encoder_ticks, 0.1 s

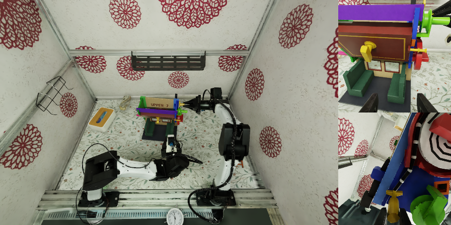R joints -4 112 92 -31 -78 108, 446 -164 258, 19 97 -17, -91 10 -40, 13. L joints -77 111 65 18 -78 -28, 254 -72 187, 100 4 -8, 4 -100 0, 45. Camera -130 -64 879, 64 0 -77, -1 -100 0
2008,3324,3092,1701,1166,3277,13,1174,3311,2783,2249,1161,1724,45

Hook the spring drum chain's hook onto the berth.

2006,3267,3067,1706,1164,3278,11,1174,3311,2783,2249,1161,1724,45
